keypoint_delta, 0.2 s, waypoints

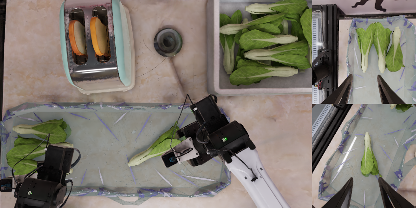R 51 830 -88, -47 85 -24, -43 2 90, 58. L -327 823 -171, -42 91 -2, -1 2 100, 58. Camera 953, -3 100 4, 100 3 0

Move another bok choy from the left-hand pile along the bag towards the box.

R471515504503499495498500503 L496523512500500495499501504
